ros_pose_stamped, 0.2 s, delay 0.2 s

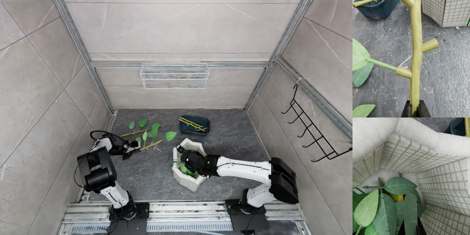R 233 -28 124, 63 15 -76, 63 -67 39, 7. L 308 288 99, 28 -76 -59, -96 -17 -23, 9. Camera -127 77 902, 65 -3 -76, -4 -100 1
right_pose: {position: {x: 0.2328, y: -0.0277, z: 0.1240}, orientation: {x: 0.850, y: 0.399, z: 0.337, w: 0.069}}
right_gripper: {position: 0.0069}
left_pose: {position: {x: 0.3081, y: 0.2877, z: 0.0986}, orientation: {x: 0.650, y: -0.609, z: 0.406, w: 0.205}}
left_gripper: {position: 0.0086}

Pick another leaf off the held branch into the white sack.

right_pose: {position: {x: 0.2385, y: -0.0248, z: 0.1282}, orientation: {x: 0.853, y: 0.394, z: 0.336, w: 0.063}}
right_gripper: {position: 0.0384}
left_gripper: {position: 0.0000}
